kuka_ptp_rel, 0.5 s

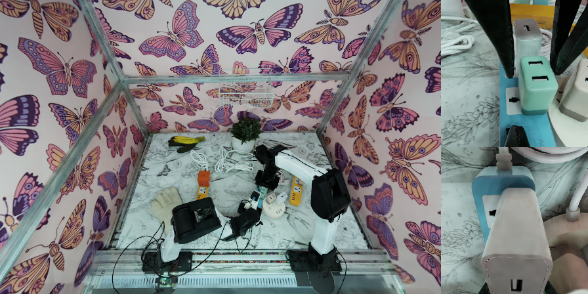R joints 28 111 88 -73 -8 53, 286 -125 81, -17 8 -98, -42 -91 0, 39. L joints -71 115 42 46 -36 -16, 246 -84 42, 80 -47 -37, -51 -86 1, 0. Camera -122 71 898, 64 1 -77, 0 -100 -1

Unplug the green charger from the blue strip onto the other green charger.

R: PTP_REL {A1 -0.02, A2 -0.14, A3 -0.10, A4 -0.06, A5 0.00, A6 0.00}
R: GRIP(38.3)
L: PTP_REL {A1 0.03, A2 0.76, A3 -0.18, A4 -0.88, A5 0.13, A6 -0.07}
